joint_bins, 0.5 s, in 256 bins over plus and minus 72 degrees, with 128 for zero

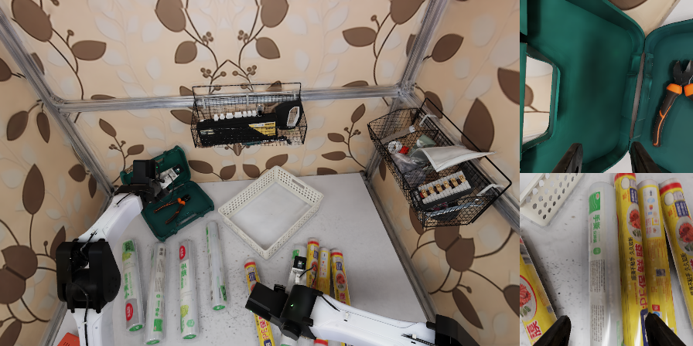R joints 59 76 52 -59 34 75, 200 -152 119, 54 -19 -82, -31 -95 1, 65. L joints -7 127 111 -25 -12 55, 614 291 162, 76 14 -63, -50 -50 -71, 42. Camera -55 -57 869, 70 -3 -72, -7 -100 -2

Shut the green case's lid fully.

128 128 128 128 128 128 183 130 134 139 133 129 143 117
